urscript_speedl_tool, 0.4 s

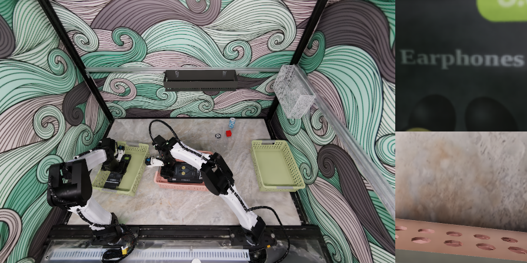R -175 832 435, -26 96 0, -3 -1 100, 83. L -457 858 451, -16 97 18, 98 18 -12, 81. Camera 883, 0 76 65, 100 1 0

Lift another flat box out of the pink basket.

speedl(in_tool([-0.005, -0.001, 0.007, 0.00, -0.01, 0.00]), a=5) # right
rq_move(26) # right
speedl(in_tool([0.000, 0.000, 0.000, 0.00, 0.00, 0.00]), a=5) # left
rq_move(38) # left
